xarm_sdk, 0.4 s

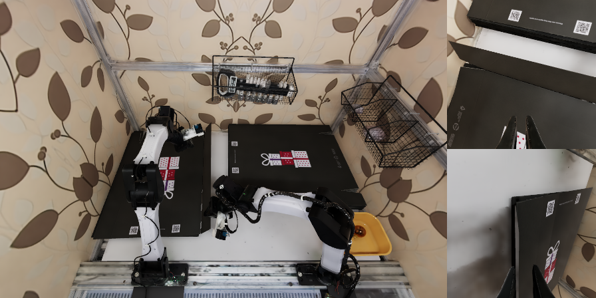R 200 132 85, -1 66 -75, -3 75 66, 16. L 495 220 172, 32 -48 -82, -93 -31 -19, 9. Camera -123 79 885, 64 -1 -77, -1 -100 1
right.set_servo_cartesian([200.5, 132.5, 85.4, 138.8, 0.8, -178.2])
right.set_gripper_position(143)
left.set_servo_cartesian([494.9, 219.9, 172.4, -166.9, -33.1, -78.9])
left.set_gripper_position(79)

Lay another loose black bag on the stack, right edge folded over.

right.set_servo_cartesian([201.0, 137.8, 80.5, 138.0, -0.5, -178.4])
left.set_servo_cartesian([494.8, 219.8, 172.2, -167.0, -33.2, -78.9])
left.set_gripper_position(75)
